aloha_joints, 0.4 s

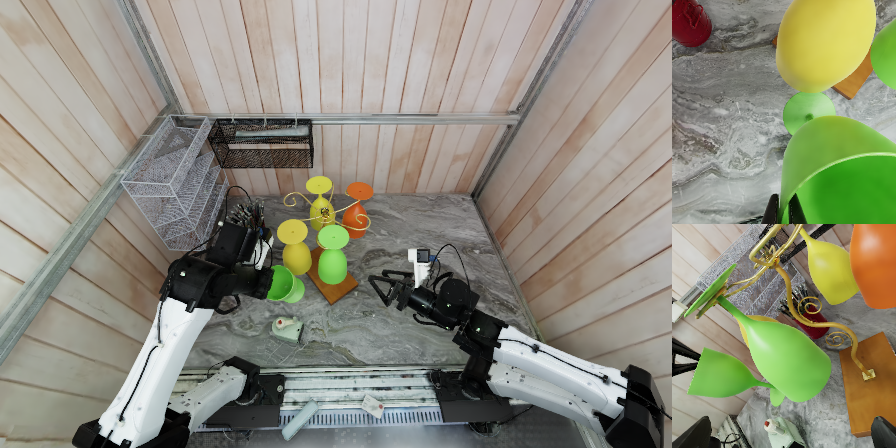R joints 50 46 25 15 -2 42, 206 -51 263, 61 78 -11, 53 -51 -68, 91. L joints -21 58 79 -82 -2 -3, 195 239 285, 46 -13 -88, -30 -95 -1, 4. Camera -124 66 882, 63 -1 -78, -2 -100 0
[-0.370, 1.012, 1.377, -1.434, -0.041, -0.051, 0.04, 0.869, 0.797, 0.441, 0.258, -0.031, 0.738, 0.99]

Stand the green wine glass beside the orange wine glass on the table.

[-0.007, 1.108, 1.446, -1.457, 0.136, 0.282, 0.00, 0.979, 0.862, 0.378, 0.414, 0.157, 0.566, 1.00]
